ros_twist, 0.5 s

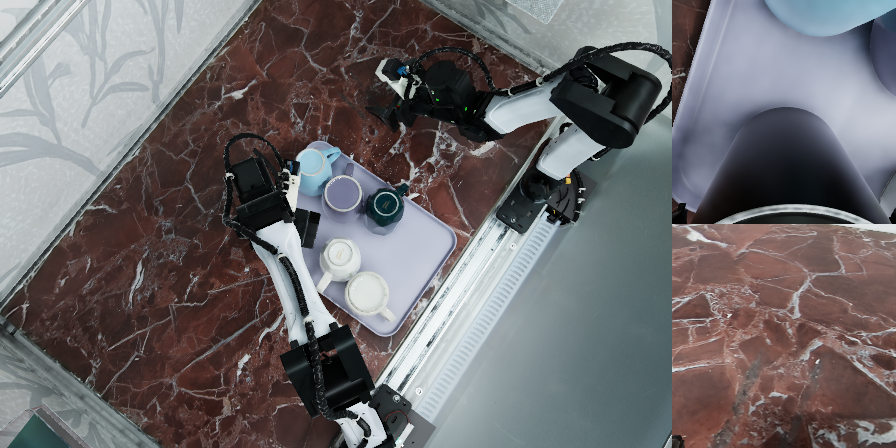R 379 -277 66, 88 7 -47, 13 -99 9, 94. L 368 73 81, 6 -15 -99, -92 -40 1, 93. Camera 167 168 1040, 12 -16 -98, -81 -58 -1

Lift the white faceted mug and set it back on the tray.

right_twist: {linear: {x: 0.000, y: 0.000, z: 0.000}, angular: {x: 0.00, y: 0.00, z: 0.00}}
right_gripper: {position: 0.094}
left_twist: {linear: {x: -0.085, y: -0.010, z: 0.123}, angular: {x: -0.05, y: -0.07, z: 0.26}}
left_gripper: {position: 0.094}
